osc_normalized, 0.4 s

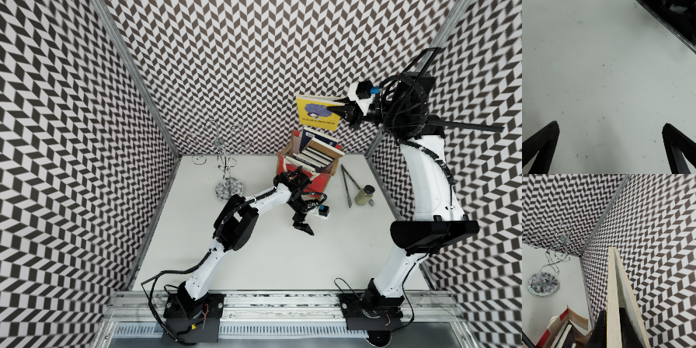R 458 -147 495, 45 89 -11, 76 -31 57, 8. L 270 -154 79, -43 -66 -61, -84 54 0, 93. Camera -42 64 796, 63 1 -78, 0 -100 -1

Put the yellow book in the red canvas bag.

[0.007, -0.004, 0.001, -0.002, -0.008, -0.006, 1.00, 0.000, 0.000, 0.000, 0.000, 0.000, 0.000, -1.00]
